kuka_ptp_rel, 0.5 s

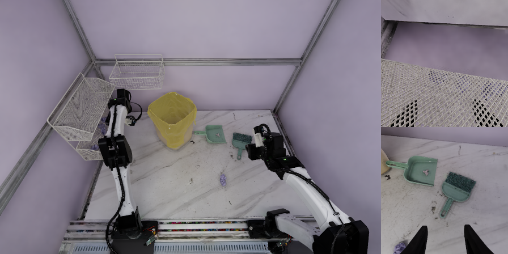R joints 9 61 46 -27 -1 -1, 325 -247 188, 74 13 -66, 18 -98 0, 45. L joints 9 138 136 -62 -43 113, 528 509 172, 22 72 -66, -98 13 -18, 66. Camera -127 61 904, 63 -1 -78, -1 -100 0

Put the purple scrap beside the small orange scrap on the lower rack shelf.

R: GRIP(45.9)
L: PTP_REL {A1 -5.11, A2 -12.38, A3 -13.05, A4 -2.00, A5 -4.62, A6 -2.20}
L: GRIP(66.8)
